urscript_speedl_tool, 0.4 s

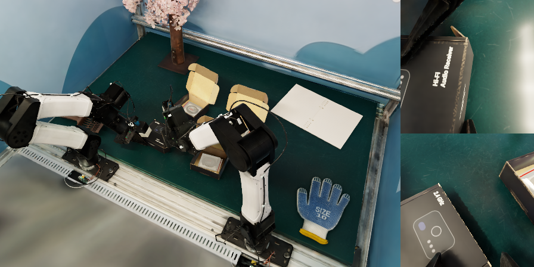R -96 847 709, -29 64 71, 90 -5 42, 55. L -201 875 677, 66 74 -13, -38 18 -91, 0. Camera 899, 0 77 63, 100 0 0

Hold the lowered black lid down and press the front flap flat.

speedl(in_tool([0.005, 0.001, -0.005, 0.00, 0.00, 0.00]), a=5) # right
rq_move(103) # right
speedl(in_tool([-0.003, 0.065, -0.012, -0.10, -0.03, -0.04]), a=5) # left
rq_move(255) # left
